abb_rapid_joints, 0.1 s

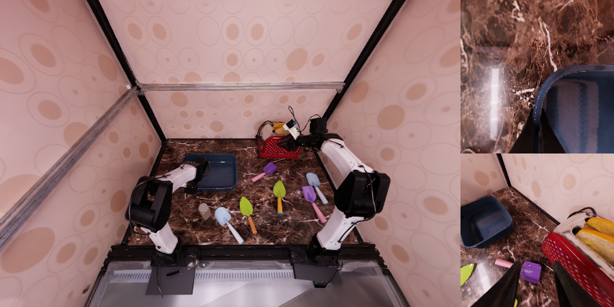R joints 2 108 96 -36 -43 -35, 495 -223 240, 53 64 -55, 76 -65 -3, 48. L joints -15 102 62 -51 -26 -108, 308 297 56, 11 43 -90, 99 1 12, 4. Camera -54 64 798, 64 -1 -77, -1 -100 0
T_ROB_R: MoveAbsJ [1.8,108.1,96.0,-36.0,-42.5,-35.3], vmax, fine, tool0;
T_ROB_R: g_MoveTo 47.8;
T_ROB_L: MoveAbsJ [-15.4,101.6,62.4,-51.3,-26.5,-107.7], vmax, fine, tool0;
T_ROB_L: g_MoveTo 3.8;

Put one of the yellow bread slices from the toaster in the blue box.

T_ROB_R: MoveAbsJ [-3.3,110.3,100.4,-38.1,-46.3,-39.7], vmax, fine, tool0;
T_ROB_R: g_MoveTo 48.0;
T_ROB_L: g_MoveTo 0.0;
